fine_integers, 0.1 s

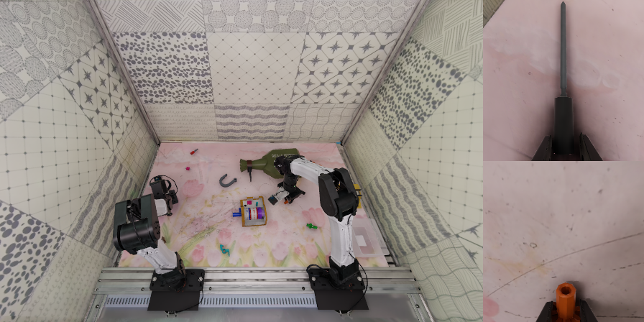R 333 -173 19, -17 -11 -98, 83 51 -20, 22. L 354 432 14, 61 29 -74, 42 -91 -1, 24. Camera -128 62 882, 63 0 -77, 0 -100 0
33275,-17320,1917,-14789,-26486,2754,2221,35420,43235,1360,-27250,-5953,-10497,2436

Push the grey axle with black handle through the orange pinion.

33264,-17323,1909,-14783,-26477,2771,0,36178,43567,1358,-27235,-5904,-10575,2372
